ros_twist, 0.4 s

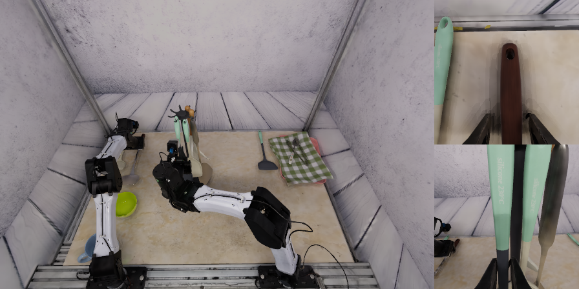R 366 85 289, 100 -2 -4, -2 -100 -2, 11. L 633 373 20, 56 0 -83, 0 -100 0, 40. Camera -148 -54 891, 67 0 -74, -1 -100 0

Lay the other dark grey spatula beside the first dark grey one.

right_twist: {linear: {x: -0.036, y: 0.018, z: 0.016}, angular: {x: 0.01, y: 0.03, z: -0.08}}
right_gripper: {position: 0.000}
left_twist: {linear: {x: 0.001, y: 0.000, z: 0.000}, angular: {x: 0.00, y: 0.00, z: 0.00}}
left_gripper: {position: 0.041}
